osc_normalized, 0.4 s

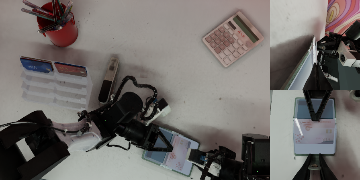R 178 -172 15, 11 62 -78, 98 -18 -1, 21. L 197 -80 43, -24 -90 -35, -6 -35 94, 0. Camera 158 -5 817, 23 6 -97, 18 -98 -1

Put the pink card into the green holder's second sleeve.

[0.000, 0.000, 0.000, 0.000, 0.000, 0.000, 1.00, 0.006, 0.004, -0.003, 0.008, 0.006, 0.014, 0.70]
